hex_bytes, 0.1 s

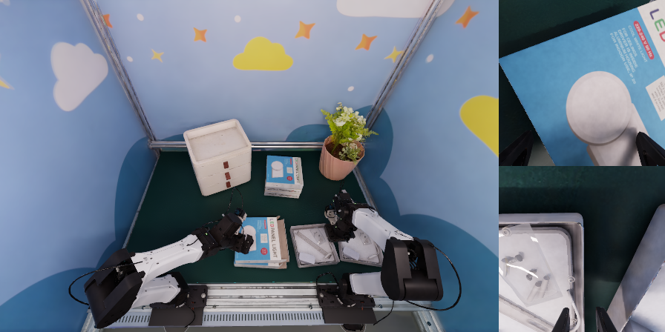R 365 856 330, 1 100 1, 100 -1 9, 23. L -22 823 320, 45 81 38, 85 -27 -45, 92. Camera 897, 1 76 65, 100 -1 0

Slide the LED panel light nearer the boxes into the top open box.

7FF8007FC800800800BEA800800800800800800000
